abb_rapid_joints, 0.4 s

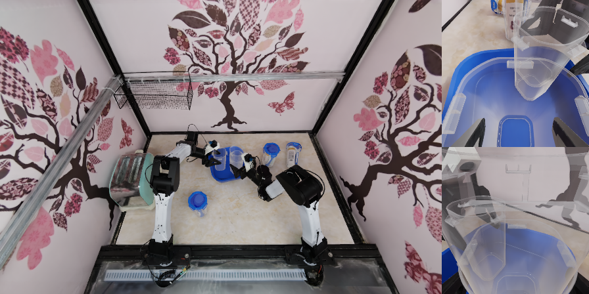R joints 30 123 45 73 -8 0, 435 -28 104, 79 61 -7, 62 -79 0, 92. L joints -9 134 101 -35 60 63, 470 80 89, 4 -88 -47, -100 -6 3, 68. Camera -124 50 910, 63 2 -77, 0 -100 -2
T_ROB_R: MoveAbsJ [30.1,122.8,45.5,73.2,-8.3,-0.4], vmax, fine, tool0;
T_ROB_R: g_MoveTo 92.0;
T_ROB_L: MoveAbsJ [-8.8,134.0,101.1,-35.3,60.2,63.1], vmax, fine, tool0;
T_ROB_L: g_MoveTo 67.8;

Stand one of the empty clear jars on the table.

T_ROB_R: MoveAbsJ [30.1,122.8,45.5,73.1,-8.3,-0.4], vmax, fine, tool0;
T_ROB_L: MoveAbsJ [-7.5,124.0,103.5,-41.6,53.1,53.9], vmax, fine, tool0;
T_ROB_L: g_MoveTo 27.1;
